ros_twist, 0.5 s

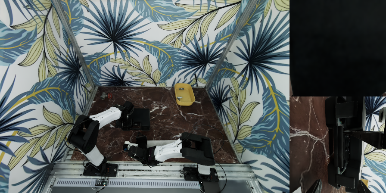R 192 78 72, 86 26 -44, 45 1 89, 47. L 273 186 55, 10 0 -99, 2 -100 0, 74. Camera -145 32 870, 66 2 -75, 4 -100 1

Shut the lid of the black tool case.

right_twist: {linear: {x: -0.002, y: 0.002, z: -0.001}, angular: {x: 0.01, y: 0.01, z: 0.00}}
right_gripper: {position: 0.047}
left_twist: {linear: {x: 0.007, y: 0.000, z: 0.021}, angular: {x: 0.02, y: 0.02, z: -0.01}}
left_gripper: {position: 0.090}
